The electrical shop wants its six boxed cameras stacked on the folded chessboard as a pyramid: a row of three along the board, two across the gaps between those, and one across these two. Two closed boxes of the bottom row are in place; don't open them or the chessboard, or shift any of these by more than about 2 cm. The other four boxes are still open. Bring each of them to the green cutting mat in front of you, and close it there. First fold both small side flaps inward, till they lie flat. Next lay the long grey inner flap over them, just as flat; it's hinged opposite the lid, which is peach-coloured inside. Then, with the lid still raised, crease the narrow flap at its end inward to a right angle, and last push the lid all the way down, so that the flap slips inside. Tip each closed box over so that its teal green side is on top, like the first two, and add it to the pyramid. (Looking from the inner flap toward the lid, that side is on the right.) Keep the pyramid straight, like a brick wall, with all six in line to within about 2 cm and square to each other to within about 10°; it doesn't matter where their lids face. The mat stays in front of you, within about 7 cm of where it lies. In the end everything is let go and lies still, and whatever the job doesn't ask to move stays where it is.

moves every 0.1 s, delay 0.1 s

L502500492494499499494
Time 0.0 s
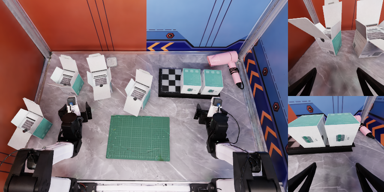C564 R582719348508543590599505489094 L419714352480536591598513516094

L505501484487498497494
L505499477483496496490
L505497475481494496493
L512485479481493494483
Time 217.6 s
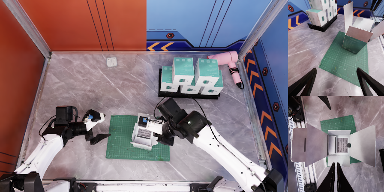C564 R513693310455589505522506597005 L459707323583550525530498405093

R497498507503501500500 L500495500
R497499505 L500498500
R499500502
hold
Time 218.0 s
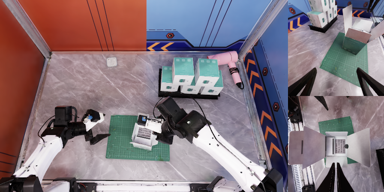C564 R512693312455589508523503597005 L459706322583549526531500405093

hold
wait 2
R497503499498501494500 L487497504500495500500
R493506498496502489500 L475494507499490500500
R490508498494502485500 L465491510499485500500
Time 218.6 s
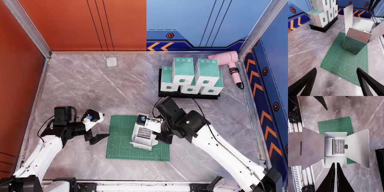C564 R510692312458590508523503597005 L456706323581550530535499406093

R492510498493503482500 L463490510499485500500
R487510499492503478500 L464489511499485500500
R479508500492502475500 L464489512499485500500
R475507502494501479500 L476490510500490500500
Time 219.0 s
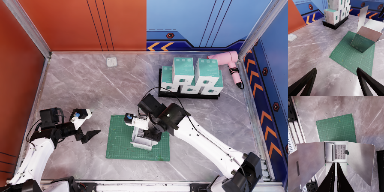C564 R500694315472596503524504597005 L444704326575550543552497414093

R479507503496501483500 L488491506501495500500
R484505503497501487500 L497493504
R482502506498501489500 L498494504
R482515505498500493500 L498494504
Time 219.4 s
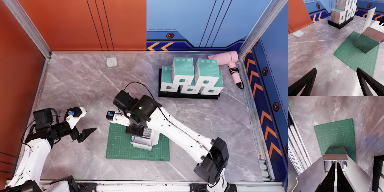C564 R488694319482598503523502597005 L441703327573550546555496417093

R486531502498499496500 L498494504
R490542501498499498500 L498495504
R491534502 L499496503
R505516504502499507500 L500498501
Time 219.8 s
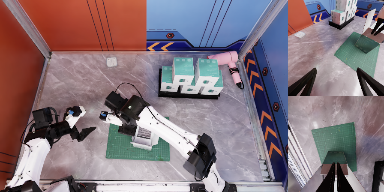C564 R484702320483599502522502597005 L441702328573550547556497417093

R522499504504498513500
R526490502504498514500
R523485505506498519500
R517496503507498521500
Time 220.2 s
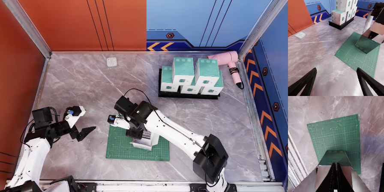C564 R491705320475597504523501597005 L441702328573550547556498417093

R520515492502497515500
R518519488499497510500
R515497490499496511500
R523485487498496510500
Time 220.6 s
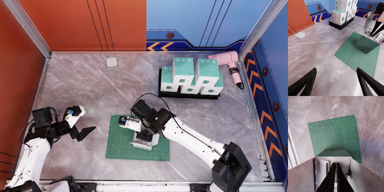C564 R497709317463593507522502597005 L441702328573550547556497417093

R529475485498497510500
R530466486500497512500
R534471485501496512500
R541482483501495510500
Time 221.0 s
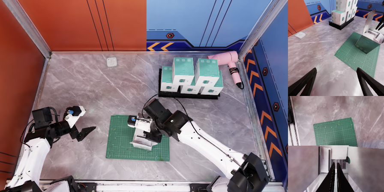C564 R505699315453588509523502597005 L441702328573550547556497417093

R533495484499495506500
R531495487500495508500
R530492489502495510500
R529507492503498512500
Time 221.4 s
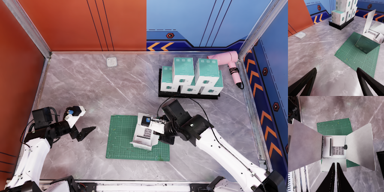C564 R517698313447584510522503597005 L441702328573550547556498417093

R521521495505499514500
R510529496504499513500
R494522498501499508500
R480507501500499505500
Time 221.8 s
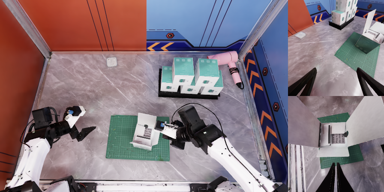C564 R524707310442580512525504597005 L441702328573550547556498417093

R474492504501499504500
R476487504
R472485512503502503500
R465487517505502505500
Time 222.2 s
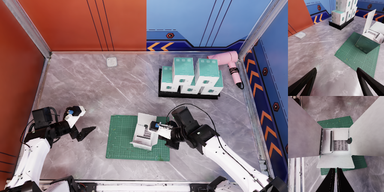C564 R516704312439578512523503597005 L441702328573550547556498417093

R472495513504502504500
R479509509502501502500
R484518505501500501500
R489524498498498499500
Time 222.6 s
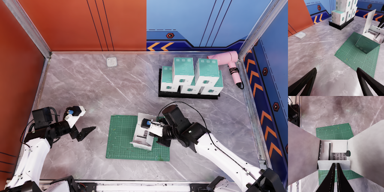C564 R508705314437577513523502597005 L441702328573550547556498417093

R496528490496496498500
R509508491498495502500
R519491493499494506500
R524482492499493508500
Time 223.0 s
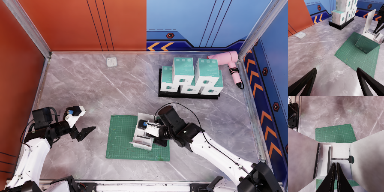C564 R506708314436576511520502598005 L441702328573550547556498417093

R527486497500496508500
R523493498501497508500
R520503498500497506500
R514505497500497505500
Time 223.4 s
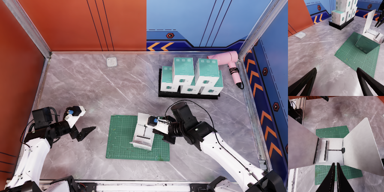C564 R515705316431571513521503598005 L441702328573550547556498417093

R509501499501497505500
R508499500501498505500
R508500501501499505500
R508501501501499504500
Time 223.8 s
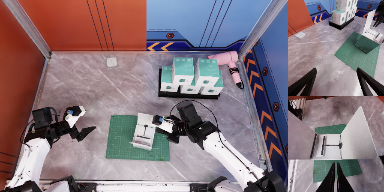C564 R518706318430570514522503597005 L441702328573550547556498417093

R508502500501499504500
R508501501501499504500
R508502500500499504500
R505501498500498503500
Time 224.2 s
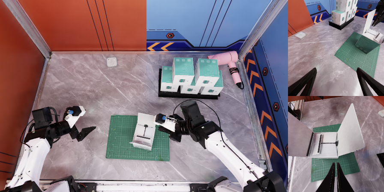C564 R520706320429568516524503597005 L441702328573550547556498417093

R502502496500497502500
R501502495500497502500
R501502495500498502500
R501502495499498502500
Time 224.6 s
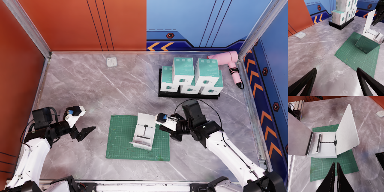C564 R520706320428568516524502597005 L441702328573550547556498417093

R501502495499498502500
R501502495
R501501497
R501500498
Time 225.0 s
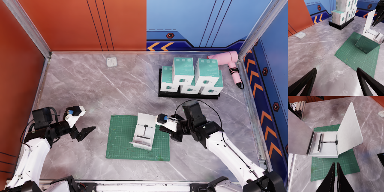C564 R520707319427567514522504597005 L441702328573550547556498417093

hold
hold
hold
hold
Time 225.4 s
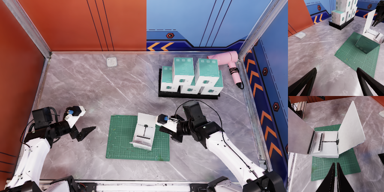C564 R520707319427567514522504598005 L441702328573550547556498417093

R497493508503498505500
R494488516505497510500
R491484521506496514500
R489483522506494516500
R493487530505498516500
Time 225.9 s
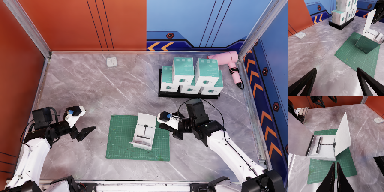C564 R520704323420558515520502598005 L441702328573550547556498417093

R499490539504501515500
R488496534502503510500
R474501524500504505500
R465504512498502502500
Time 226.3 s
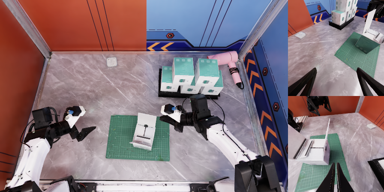C564 R519705331415549518522502598005 L441702328573550547556498417093

R463507507497501500500
R480507495494504496500
R493502482492506493500
R500499484494506494500
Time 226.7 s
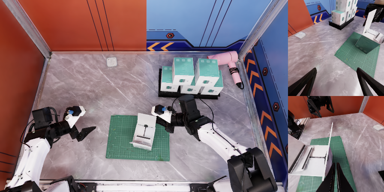C564 R510706329415550514520506598005 L441702328573550547556498417093

R497492477495506488500
R492490475496506481500
R486499470496505477500
R484505472498504476500
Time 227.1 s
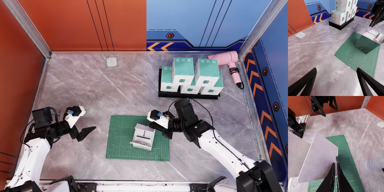C564 R506701319421559513520504598005 L441702328573550547556498417093

R488521481497504478500
R490531488496503480500
R494530494496502486500
R496527495496501490500
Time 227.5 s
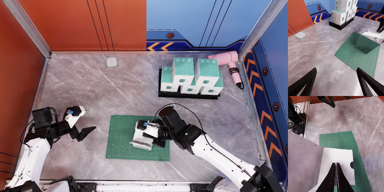C564 R501707312431572510518504598005 L441702328573550547556498417093

R510507493497501497500
R522494490498500502500
R529486487498501504500
R529479487498500506500
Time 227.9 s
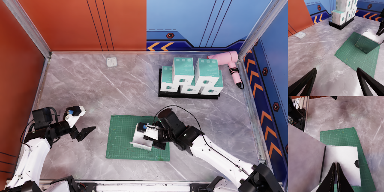C564 R506707310431571510519505598005 L441702328573550547556498417093

R523477483499499508506
R521480478498498509506
R521482477496500509513
R520480480496503509510
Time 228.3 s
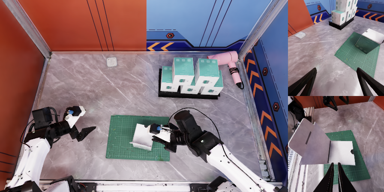C564 R513698306423563512519504598014 L441702328573550547556498417093

R508477476493504510510
R496476469489504511506
R491474469491501511509
R490472471496499510506
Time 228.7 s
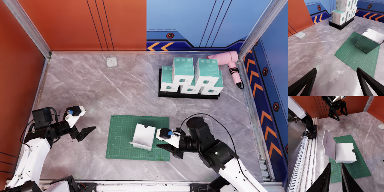C564 R515689298416553513520508598027 L441702328573550547556498417093

R494482483497500507500
R496491492497501503500
R497500499496502501500
R497503500497501500500
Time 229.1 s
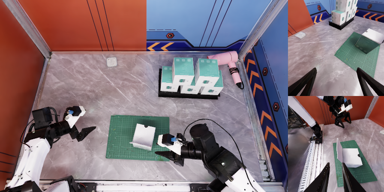C564 R514683294413547512519509598029 L441702328573550547556498417093

R497503500
R497502501
R497501501
R498501501
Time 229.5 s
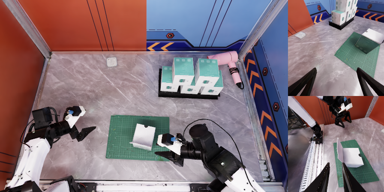C564 R513684294413548512519511598029 L441702328573550547556498417093

hold
hold
hold
hold
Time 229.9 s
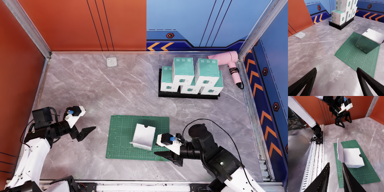C564 R513684294413547512519511597029 L441702328573550547556498417093

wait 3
R489497510502505501500
R477494519503509502500
R473492522503511503500
R470497516502507502495
R467499507501502501495
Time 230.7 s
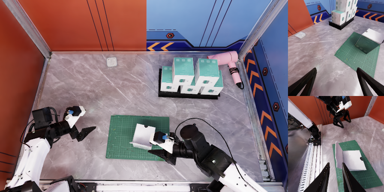C564 R506686296414549515524511596028 L441702328573550547556498417093

R475497504
R485491506
R494482509503503504500
R496481507503502504500
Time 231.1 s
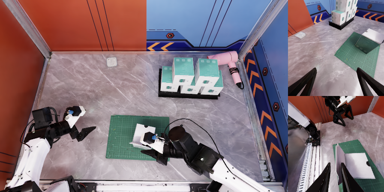C564 R501690296415551513523513596025 L441702328573550547556498417093

R497483508499502505481
R499485510495502505481
R499488508495501504491
R499490505496500503500
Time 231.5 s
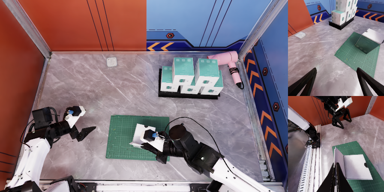C564 R500688298414550514525516596003 L441702328573550547556498417093

R497491498493499505500
R497491494488498506500
R496490492484498508500
R495490490482497509500
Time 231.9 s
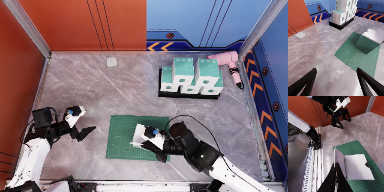C564 R500688297413549511525525594003 L441702328573550547556498417093

R494490490479497510500
R495492490477497510500
R495494490475497510500
R496495490475497511500
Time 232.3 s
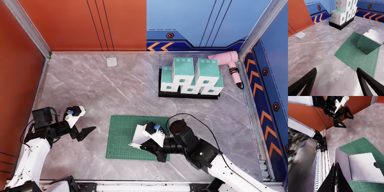C564 R499688296410544502524545586003 L441702328573550547556498417093

R496496489474496511500
R497496490474496511500
R497496491474496511500
R498496491475497511500
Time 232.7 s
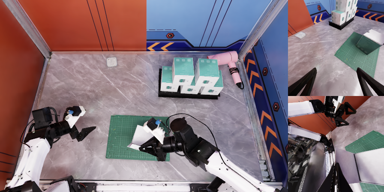C564 R498690294407536492520567572003 L441702328573550547556498417093

R500503492477497508500
R502511493479498505500
R502509495486498503500
R503506497491499502500
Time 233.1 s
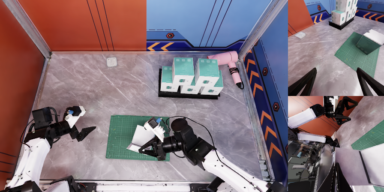C564 R497692291405527485514581557003 L441702328573550547556498417093

R503504500495500500519
R504504500497500500519
R503504500498499500512
R503503499
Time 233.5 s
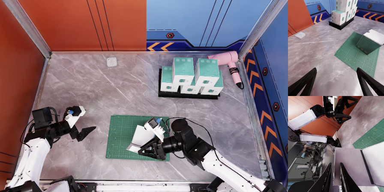C564 R497692292405526485514583555021 L441702328573550547556498417093

R502503499
R502502498
R515504493503498498500
R528507488507496495500
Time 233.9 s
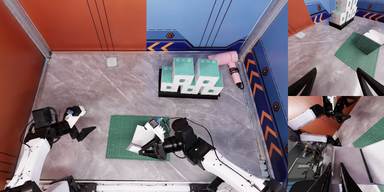C564 R498693291405526484514583554022 L441702328573550547556498417093

R535508484509495494500
R539501488514497494500
R541500494518500494500
R528507495520501493496
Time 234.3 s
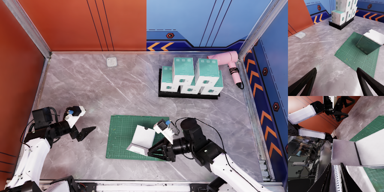C564 R510693291406532489518575563022 L441702328573550547556498417093

R512513493522499492500
R500523489521498490492
R498529489520499488494
R498527492521501489493
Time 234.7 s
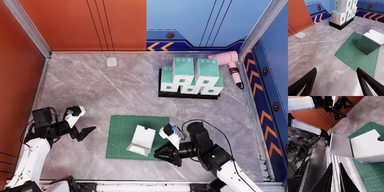C564 R512698288409540493521561576014 L441702328573550547556498417093

R498521496522501491495
R499514501518502493500
R499509501514501495500
R499506499511500497500
